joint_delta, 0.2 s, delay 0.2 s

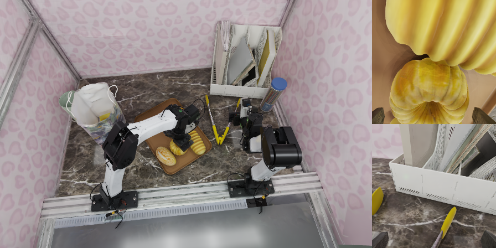R joints -5 88 13 62 -7 -4, 372 -315 105, 97 4 -24, 5 -100 5, 93. L joints -54 117 93 -67 -1 -3, 231 2 62, -2 4 -100, -76 -64 -1, 92. Camera -176 -10 979, 48 -3 -88, -9 -100 -2

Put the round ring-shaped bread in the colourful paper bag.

L501516442591501496501
